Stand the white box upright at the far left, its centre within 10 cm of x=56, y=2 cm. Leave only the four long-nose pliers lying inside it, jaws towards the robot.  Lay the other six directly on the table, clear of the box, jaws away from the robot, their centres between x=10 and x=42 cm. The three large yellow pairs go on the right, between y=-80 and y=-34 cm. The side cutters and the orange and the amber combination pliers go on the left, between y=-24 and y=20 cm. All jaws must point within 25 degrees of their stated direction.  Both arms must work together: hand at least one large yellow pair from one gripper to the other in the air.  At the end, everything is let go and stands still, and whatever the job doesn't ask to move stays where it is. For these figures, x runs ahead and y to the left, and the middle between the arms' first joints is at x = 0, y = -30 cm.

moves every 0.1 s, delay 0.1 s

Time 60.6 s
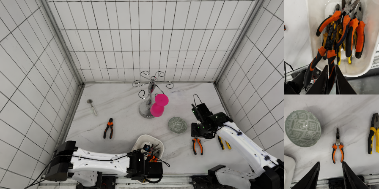C549 R572688342505596526599498488050 L488695298492596528588520457016

L489478514522500511490
L489482515516499506490
L490484515511497503490
L491485513509498502490
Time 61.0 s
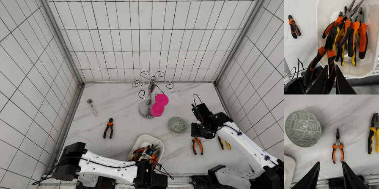C549 R572688342505596527599498488050 L487692298485590542584534458016

L493486511508498501490
L494487510507498501490
L495489508506499501490
L496492506504499501490
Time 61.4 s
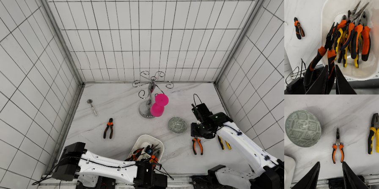C549 R572688342505596527599498488050 L486690300483587546584537460016

L497495503
L498497501
hold
hold
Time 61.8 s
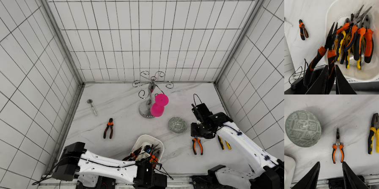C549 R572688342505596527599498488050 L485689301481586548584539462016

hold
hold
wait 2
L493502512500498498490
L486503525501495498490
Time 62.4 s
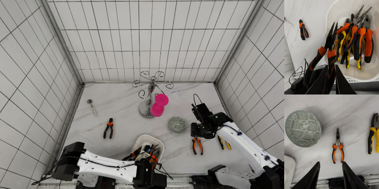C549 R572688342505596527599498488050 L485688301482586548584539463016

L480504535501494498490
L478506538502495499490
L481508538502497499490
L486508532502499499490
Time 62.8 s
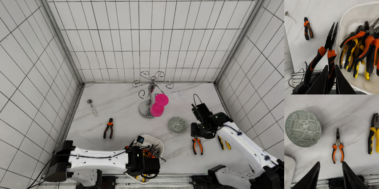C549 R572688342505596527599498488050 L478688312480586546589536473016

L487508534502499499490
L487508536502499499490
L490508530
L490507531503500499490
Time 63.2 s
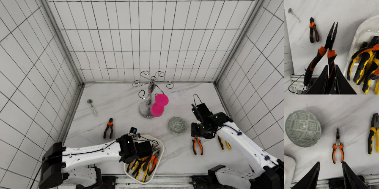C549 R572688342505596527599498488050 L470689322477586545592534481016

L490507534503500498490
L492507530503500498490
L491507533503500498490
L492507536503500497490
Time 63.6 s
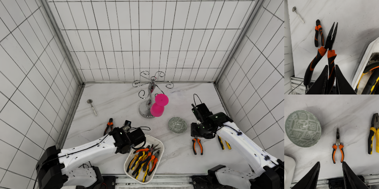C549 R572688342505596527599498488050 L464689331475586545593534487016

L494507532503499497490
L494507534503499496490
L495508537503499496490
L495509537502499496490
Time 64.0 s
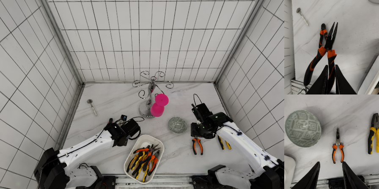C549 R572688342505596527599498488050 L458690340473585545594534493016

L496511539502499496490
L499510543503499494490
L499508547504498493490
L500505552505498492490
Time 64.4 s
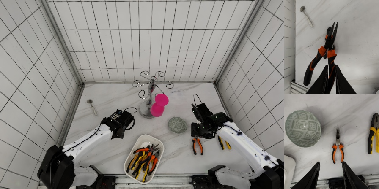C549 R572688342505596527599498488050 L451693349469585542594534501016

L501502556506499492490
L501502558507499492490
L505502545507501493490
L506502545507501493490
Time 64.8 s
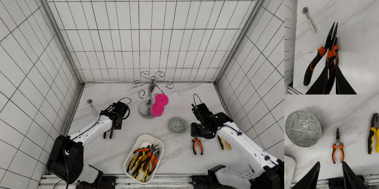C549 R572688342505596527599498488050 L446694361468586540594532508016

L504503548507500493490
L500503557507498493490
L503503546507500493490
L504503546507500493490
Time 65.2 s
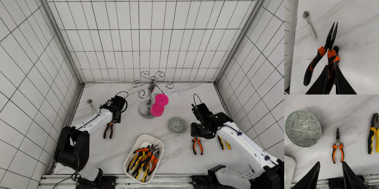C549 R572688342505596527599498488050 L443696372467586539595530513016

L503503548507499493490
L500504558508498493490
L502504547508499494490
L502505546507499494490
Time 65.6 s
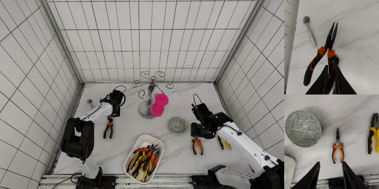C549 R572688342505596527599498488050 L441697382467586539594528518016

L502506548507498494490
L499507557507496494490
L499507543507498495490
L500515538506498495490
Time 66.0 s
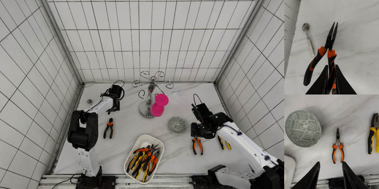C549 R572688342505596527599499488050 L439699394467586539594526523016

L501521534506499494490
L502525539506499494490
L503519533507499494490
L505516527508500495490
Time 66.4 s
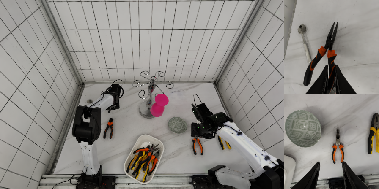C549 R572688342505596527599499488050 L436705400466586537593526525016

L507513522509501495490
L507515521508501495490
L507520517507501495490
L506522513505501496490
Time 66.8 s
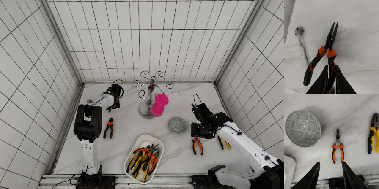C549 R572688342505596527599499488050 L436707403467585540593524526016

L506522511504501496490
L506520512505501496490
L506519513505501496490
L505519512505501496490
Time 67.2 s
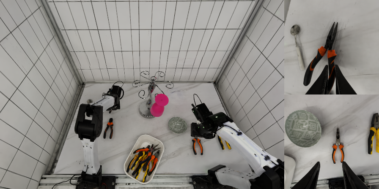C549 R572688342505596527599499488050 L437711403467586540593524526016

L505516512505501496490
L505514511505501496490
L505511511505501496490
L505511511505501496490
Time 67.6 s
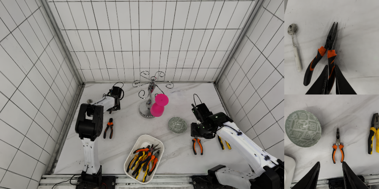C549 R572688342505596527599499488050 L437713403467585540593524526016

L505511510504501496490
L505511510504501496490
L505509509504501496490
L503504508504501497490
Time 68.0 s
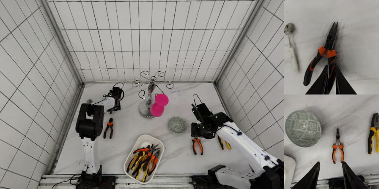C549 R572688342505596527599499488050 L437715404468586540594523526016

L502499508504500498490
L502498506503500499490
L501499504
L501499502
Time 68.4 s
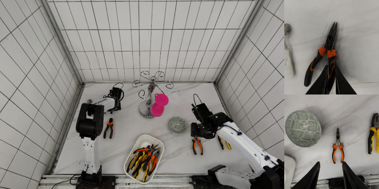C549 R572688342505596527599499488050 L438716405470585543594520527016

hold
hold
hold
L500499500500500500514
L500499500500500500514
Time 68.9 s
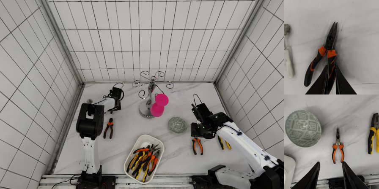C549 R572688342505596527599499488050 L438716406470585544594520527016

L500499500500500500512
hold
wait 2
L504478491
L507456484
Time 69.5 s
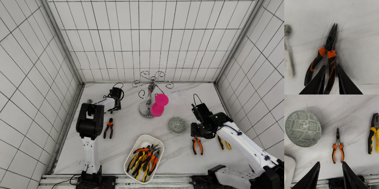C549 R572688342505596527599499488050 L438716406470585544594519527028

L511438473
L515425468
L516438461499507500500
L514460456494514500500
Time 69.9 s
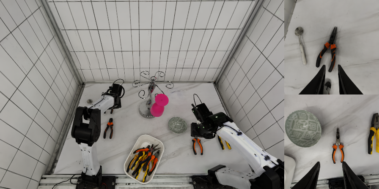C549 R572688342505596527599499488050 L441699400471584545595518526028

L507484463492512501500
L509500458488516501500
L513505455488519501500
L514502457490519500500
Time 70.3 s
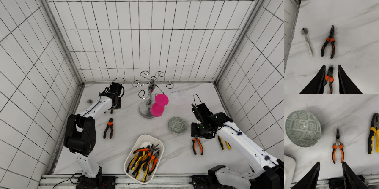C549 R572688342505596527599499488050 L444692391476586545597519516028

L517496456492521499500
L518495457492522498500
L516499459492520499500
L519500457491521499500
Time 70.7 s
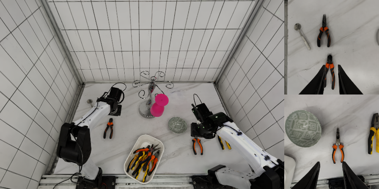C549 R572688342505596527599499488050 L448690379484589542598518498028

L520501454491522499500
L519502456491520499500
L520501455491521498500
L521502455491521498500
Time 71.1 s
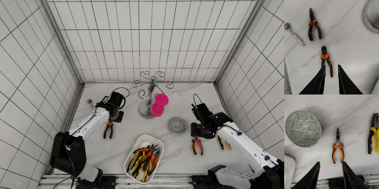C549 R572688342505596527599499488050 L454689368493592539596516479028

L520503456491520499500
L522503454491519499500
L524503454492517499500
L525504451491517499500
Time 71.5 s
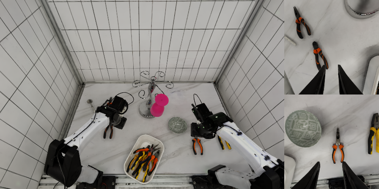C549 R572688342505596527599499488050 L461689358500594535591514462028

L516503463493512499500
L515503464493510499506
L518504462493510500506
L524504455493512500500
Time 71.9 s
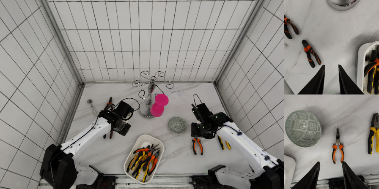C549 R572688342505596527599499488050 L469688348506595530586511449031

L517504464494508500500
L515504465494507500500
L517504464493507500500
L522503459493509500500
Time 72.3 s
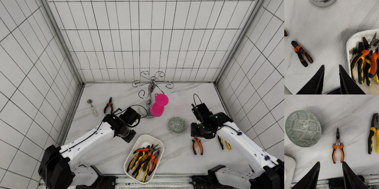C549 R572688342505596527599499488050 L477688339509596526579509440033

L524503457493509499506
L524502459493508499506
L524501462493508499500
L517500471494505500500
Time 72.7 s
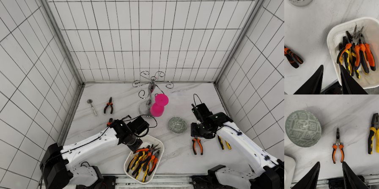C549 R572688342505596527599499488050 L486689327512597521571506430038

L515500476495504500500
L512499479495504500500
L512500479495504500500
L510500481496504500500
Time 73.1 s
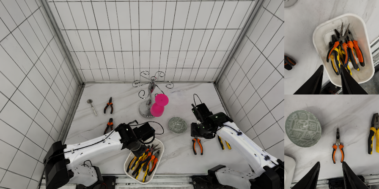C549 R572688342505596527599499488050 L492689321514597517567503426038

L508500484496503500500
L506499486496503500500
L505499488496502500500
L505499488497502501500
